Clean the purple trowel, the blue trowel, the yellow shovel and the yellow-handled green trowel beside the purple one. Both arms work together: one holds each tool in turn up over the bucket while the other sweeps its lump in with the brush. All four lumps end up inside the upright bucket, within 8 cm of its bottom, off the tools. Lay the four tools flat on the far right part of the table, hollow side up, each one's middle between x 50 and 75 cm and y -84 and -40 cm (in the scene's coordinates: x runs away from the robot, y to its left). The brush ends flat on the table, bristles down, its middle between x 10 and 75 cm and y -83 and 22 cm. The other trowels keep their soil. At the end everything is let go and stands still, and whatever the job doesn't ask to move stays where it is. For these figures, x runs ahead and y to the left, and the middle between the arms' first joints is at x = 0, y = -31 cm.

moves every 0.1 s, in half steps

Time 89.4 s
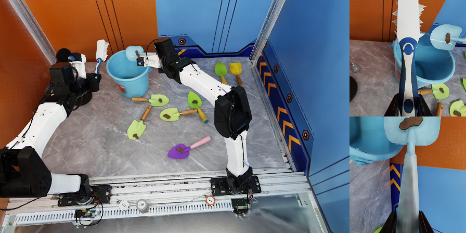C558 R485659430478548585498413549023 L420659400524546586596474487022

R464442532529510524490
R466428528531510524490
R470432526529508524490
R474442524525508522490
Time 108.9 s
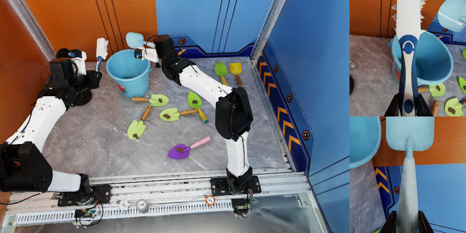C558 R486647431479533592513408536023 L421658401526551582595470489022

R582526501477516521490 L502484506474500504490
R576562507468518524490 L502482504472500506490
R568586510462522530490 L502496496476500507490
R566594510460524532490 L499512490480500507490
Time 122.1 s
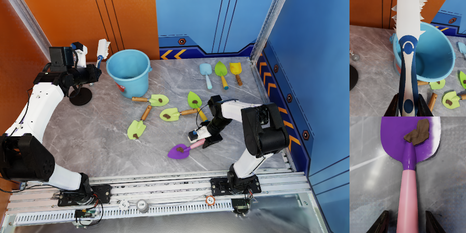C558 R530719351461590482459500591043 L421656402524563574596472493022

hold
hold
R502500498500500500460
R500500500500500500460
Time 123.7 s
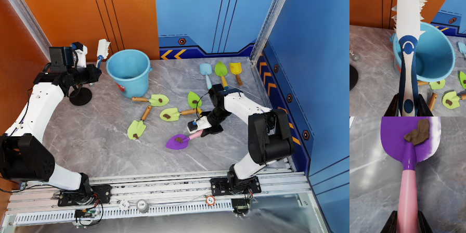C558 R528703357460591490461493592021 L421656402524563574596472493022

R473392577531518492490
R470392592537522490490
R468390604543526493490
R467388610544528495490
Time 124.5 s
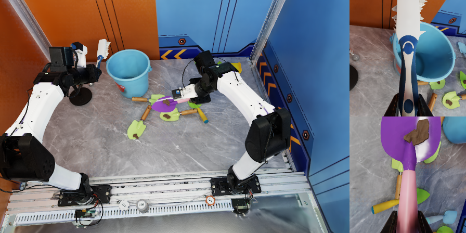C558 R515674385465589529477462590021 L421656402524563574596472493022

R453394639556536505490
R449392643560536508490
R450400633558534510490
R454408625553532511490
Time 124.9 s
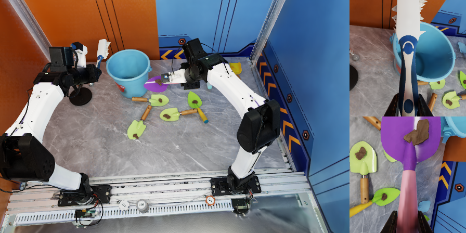C558 R507666401470581550487445582021 L421656402524563574596472493022

R457412618551530513490
R470422590543524511490
R466422590543524513490
R460420592545524515490
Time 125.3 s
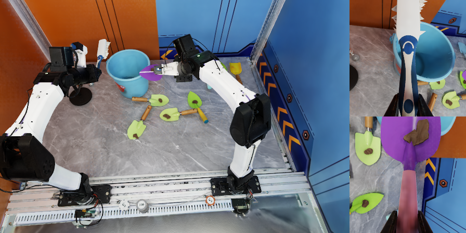C558 R501663412473574561494435576021 L421656402524563574596472493022

R450416605549526517490
R461424586543522517490
R459428584543522517490
R453428585545522517490
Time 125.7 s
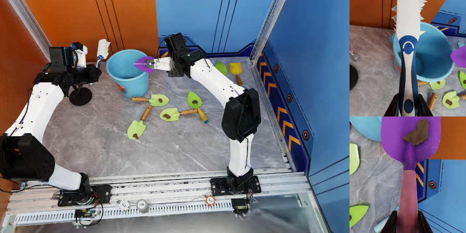C558 R494662421476567570500428569021 L421656402524563574596472493022

R444426591545522519490
R437436586543520519490
R441442575539518518490
R450442567537518518490
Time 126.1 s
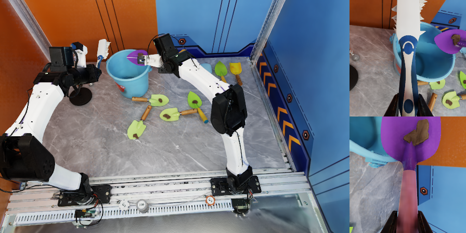C558 R484664430477560577504422562021 L421656402524563574596472493022

R465436554533516518490
R471434544529514516490
R474434538527514516490
R474438534525512516490
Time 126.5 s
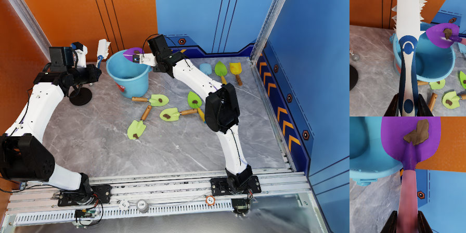C558 R480664434478557579506420559021 L421656402524563574596472493022

R474446530523510513490
R478450529521510513490
R480448529521510513490
R482446529521510513490
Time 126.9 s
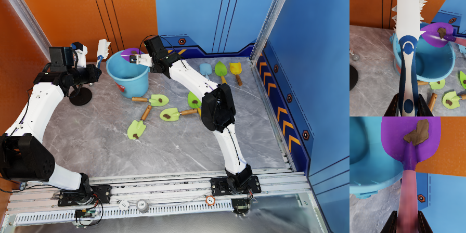C558 R476666435478556580506419559021 L421656402524563574596472493022

R482446527521510513490
R484446525521510513490
R489446523521510511490
R493442522521510511490
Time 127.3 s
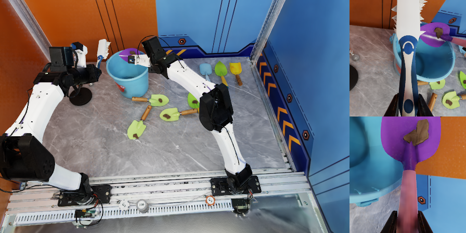C558 R475667435478556580506419559021 L421656402524563574596472493022

R495440522521510513490
R497438522521510513490
R497438524521510513490
R497438524521510513490
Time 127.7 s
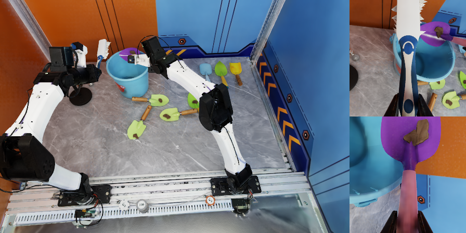C558 R475666436479555581507418557021 L421656402524563574596472493022

R497442522519508513490
R495458516515506511490
R497476510510504507490
R498488504
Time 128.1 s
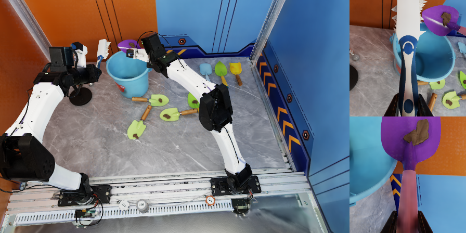C558 R474660438479548585513415551021 L421656402524563574596472493022

R498496500
hold
hold
R500504498
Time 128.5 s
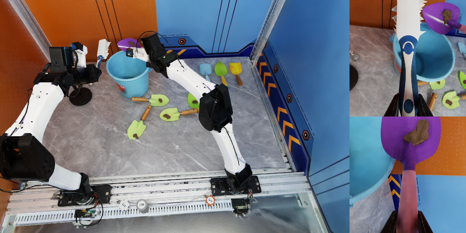C558 R474659438479547586514414550021 L421656402524563574596472493022

R500504498
hold
R500504498
R500504498
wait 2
L518494507501510514490
L533488516504518528490
L545484523508524541490
L542484527509526547490
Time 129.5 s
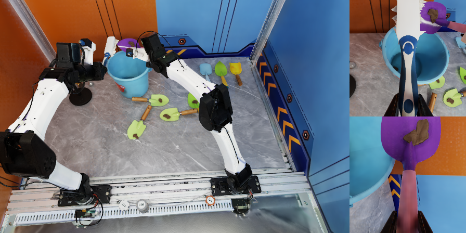C558 R474659438479547586514414550021 L428654405525563574597482482022

L533488524507524549490
L528492526507522551490
L521502523505516542490
L515510521504512534490
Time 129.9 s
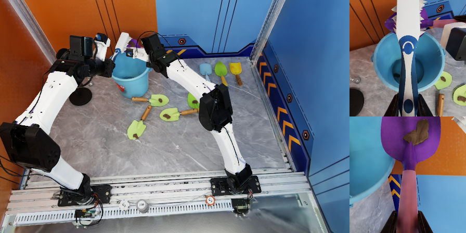C558 R474659438479547586514414550021 L436652409523564574595501469022

L503520518501506524490
L499520520501502516490
L495518518501498510490
L493514516502498508490
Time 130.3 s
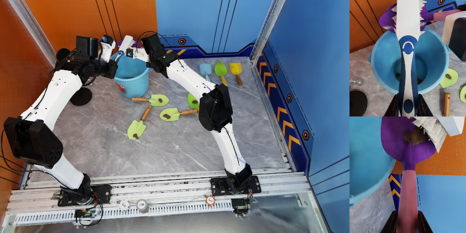C558 R474659438479547586514414550021 L437655410520566572594506467022

L495512514504498506490
L497516512504498506490
L497520512
L497526510
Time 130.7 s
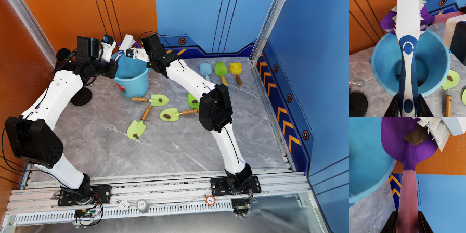C558 R474660438480547586513415550021 L437656411520565573594507468022

L495528510
R498496500 L495530510
R498494500 L493534510
R496494502 L491534509
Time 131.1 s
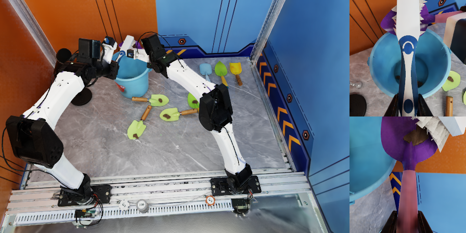C558 R475661438482548586513415550021 L438657412520564574594508467022

R494492500 L490538505
R492492500 L490542501496498504490
R492492500 L488552493496498504490
R490490499 L487558485496498506490
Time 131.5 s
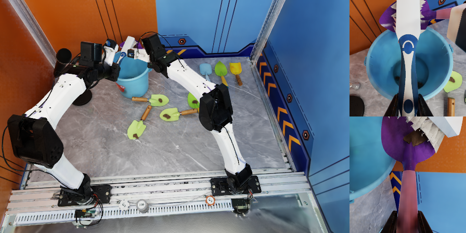C558 R476661438482548586513415551021 L438661412521564574594508467022

R490490499 L485558479496498506490
R490490499 L483546475498498504490
R492488502 L482542471498498504490
R498490502 L480532471
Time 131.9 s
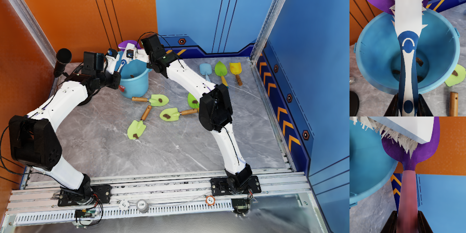C558 R474661438480548585513415551021 L437670409520566572594508467022

R502492504 L476520466
R504494504 L470514460
R508496502 L464496458504496500490
R510498503 L461484458504494496490
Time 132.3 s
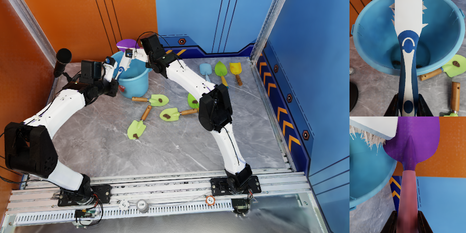C558 R473660438478547586514415550021 L434674402519567572594507468022

R512500503 L461460476503488484490
R512502503 L461448488502482474490
R510502503 L462442498496478464490
R510504501 L464430504495474456490
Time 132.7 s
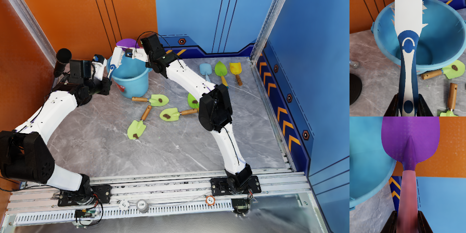C558 R473659438478546586514414550021 L427668401520565574597497476022

R508504500 L468418506497474452490
R506506500 L470420506495472450490
R506506498 L482450499494482464490
R504504498 L492474494493490478490
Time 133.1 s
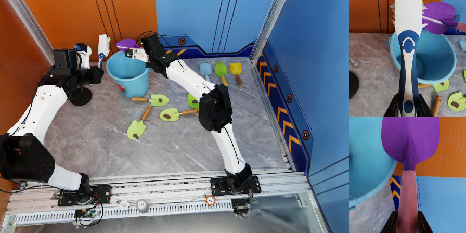C558 R473659438478547586514415550021 L423657404524560577597477488022

R504502500 L500496492495496488490
L498500492494498494490
L496496496
L496496496
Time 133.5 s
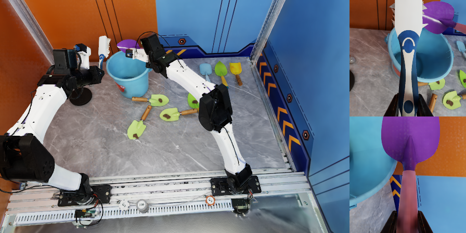C558 R473660438479547586513415550021 L424658403526561575596473489022

L494494498
L496492500
L496492500
L498494500
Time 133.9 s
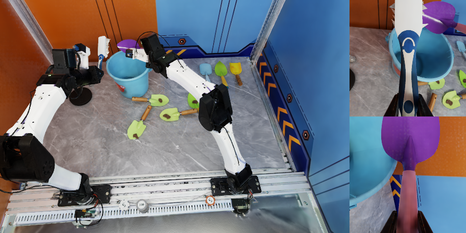C558 R473660438479547586513415550021 L423657402525561575596472490022

L500496500
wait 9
R524488493
R551474485498500502490
R569464480
R577450483495506512490
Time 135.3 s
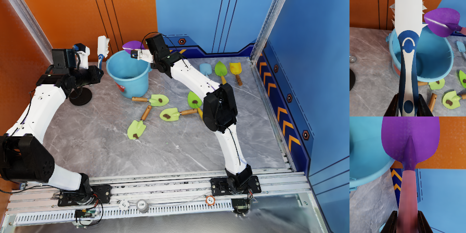C558 R481659437482549585513416552021 L423657402525561575596472490022

R573448484493510518490
R559476488484514525490 L489490475500498502490
R549512489474518528490 L479480451498496504490
R541538490468520530490 L470502430494494508490
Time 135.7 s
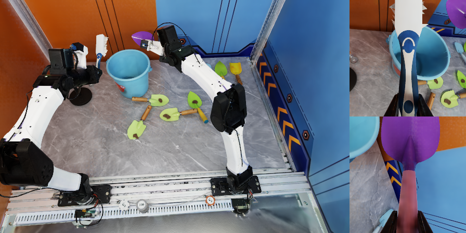C558 R491653437484551585526419553021 L422652399525559577596473490022

R535542492468522530490 L461540423487492511490
R524532495474520528490 L462578432479494511490
R518532499476520529490 L464604438473494512490
R516544501476520527490 L463604442475494515490
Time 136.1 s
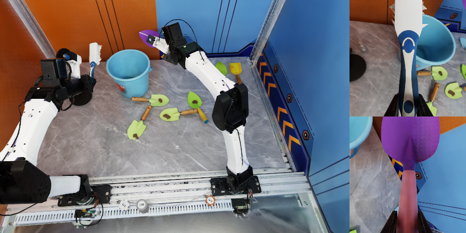C558 R497654437487557581541429556021 L417658389520563575597476495022

R518556503474520524490 L464600436479494515490
R512558503477516519490 L471576450485496513490
R514560503475516519490 L475576454485496513490
R514560501477518521490 L477582457485496515490
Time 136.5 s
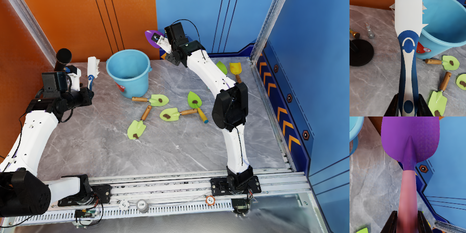C558 R500659438489562578553437557021 L414667381515568572598481498022

R518560503477520523490 L475598448483494517490
R514552501479516519490 L478578461487496513490
R514560501477518519490 L484576469489496513490
R514566501477520519490 L489580475491496515490
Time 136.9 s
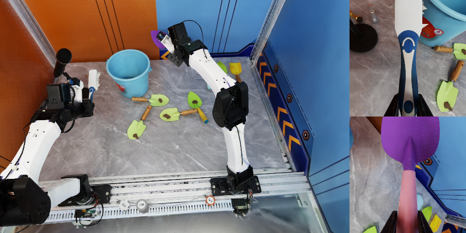C558 R504663438491566575563446556021 L412677374510572568599486501022

R516568501475522523490 L494598470489494517490
R522570501475524523490 L504606474487494517490
R524572501474526524490 L509604483489494517490
R524572499475526523490 L511596491493492516490
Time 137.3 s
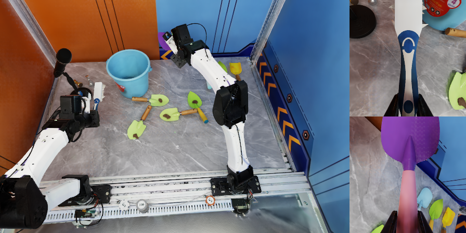C558 R508668439493571570574456551021 L414691370504576564600493502022

R524580497472528524490 L510600499493490514490
R526590496470532526490 L508606502493490512490
R520584495473526522490 L502584504495490510490
R524594493471530522490 L498578506498490508490
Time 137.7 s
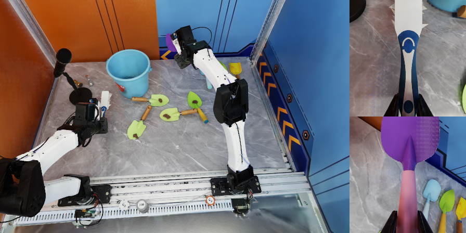C558 R512674440495575566585469543021 L417705370499579562600498503022

R529604490468532524490 L495572510500492506490
R533618488466538526490 L494582508500494504490
R539630486464540528490 L492588502498494504490
R537634486464542526490 L492562500
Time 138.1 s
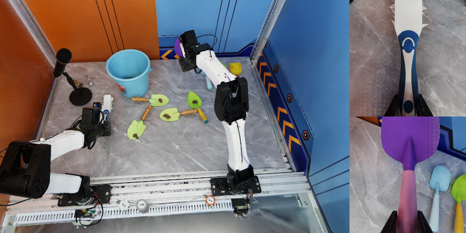C558 R518685440497581558594483529021 L417715372497579561600499505022

R533634486466542526490 L494536500
R525628487470538524490 L494516498
R521622487475532521490 L494518492
R511594489481522515490 L493524484494498504490
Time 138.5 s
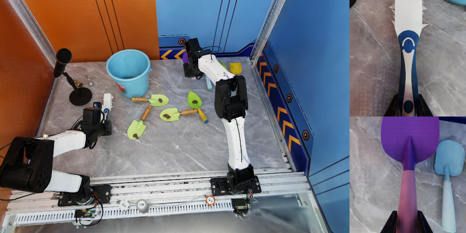C558 R523699440499587550599494513021 L417715374497576564600499506022

R504586492485514511490 L493528482492498504490
R500578492487510509490 L493528482492498504490
R500580492490508507490 L495522486492498502490
R503576490488506505490 L496510492
